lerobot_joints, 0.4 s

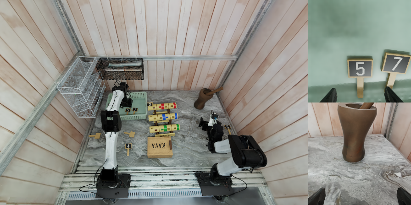R joints -3 89 13 64 7 0, 366 -346 109, 96 -18 -23, -18 -98 1, 93. L joints -2 147 141 -75 0 0, 527 280 64, 15 0 -99, -5 -100 0, 62. Camera -118 62 904, 63 -1 -77, -2 -100 0
{"right_j1.pos": -3.2, "right_j2.pos": 89.4, "right_j3.pos": 13.1, "right_j4.pos": 63.6, "right_j5.pos": 7.4, "right_j6.pos": 0.2, "right_grip.pos": 100, "left_j1.pos": -2.1, "left_j2.pos": 146.7, "left_j3.pos": 140.9, "left_j4.pos": -75.3, "left_j5.pos": 0.4, "left_j6.pos": -0.2, "left_grip.pos": 66}

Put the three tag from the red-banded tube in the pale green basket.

{"right_j1.pos": -3.2, "right_j2.pos": 89.4, "right_j3.pos": 13.1, "right_j4.pos": 63.6, "right_j5.pos": 7.4, "right_j6.pos": 0.2, "right_grip.pos": 100, "left_j1.pos": -3.9, "left_j2.pos": 130.8, "left_j3.pos": 134.7, "left_j4.pos": -71.5, "left_j5.pos": -0.6, "left_j6.pos": -2.3, "left_grip.pos": 66}
